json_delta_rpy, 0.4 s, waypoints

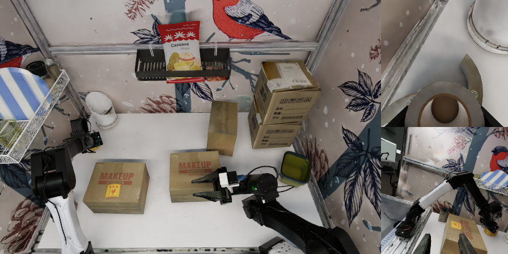R 160 -64 312, -11 98 17, 97 6 25, 29. L 553 444 42, 61 25 -75, 38 -93 -1, 67. Camera -116 -43 909, 65 -2 -76, -4 -100 -1

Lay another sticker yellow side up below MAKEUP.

{"left": {"position": {"x": -39.6, "y": -55.0, "z": 71.4}, "rotation": {"roll": -2.2, "pitch": 4.5, "yaw": -19.3}, "grip": 0.62}}
